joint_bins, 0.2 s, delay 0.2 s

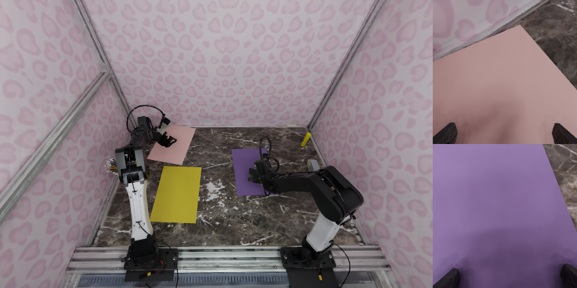R joints 26 103 43 9 22 26, 383 -185 16, 68 -7 -73, -12 -99 -2, 88. L joints 11 145 119 -27 39 40, 618 325 50, 57 -52 -63, -67 -75 1, 87. Camera -114 64 847, 65 -2 -76, -1 -100 1

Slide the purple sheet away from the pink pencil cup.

123 118 118 122 123 126 254 128 128 128 128 128 128 255
